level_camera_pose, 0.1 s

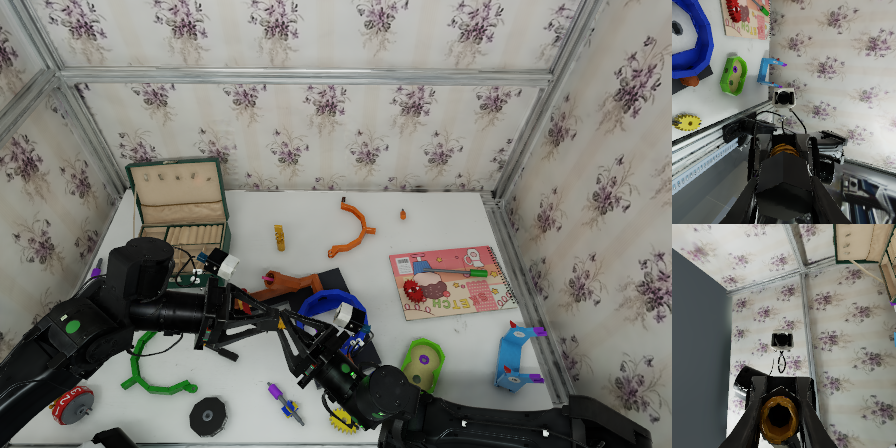R -70 565 280, -73 -24 64, -37 93 -7, 26. L -105 551 277, 92 38 11, 38 -92 8, 34. Camera 867, 1 76 65, 100 -2 0
R483641320427476564463593493026 L474638319592538511538408508034

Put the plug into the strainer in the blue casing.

R483641320427476564463593493000 L474638319592538511538408508000
